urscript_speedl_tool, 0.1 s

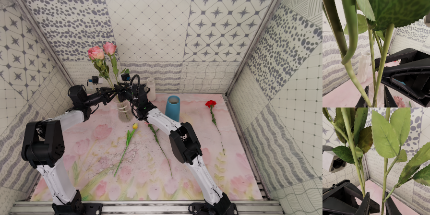R -233 526 585, -74 -7 66, 65 13 75, 23. L -253 561 578, 84 0 55, 53 -23 -81, 23. Camera 800, 0 77 63, 100 -1 0

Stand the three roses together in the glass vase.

speedl(in_tool([0.022, -0.002, -0.042, 0.01, 0.03, -0.01]), a=5) # right
rq_move(190) # right
speedl(in_tool([0.010, 0.007, -0.033, -0.03, 0.00, 0.01]), a=5) # left
rq_move(189) # left
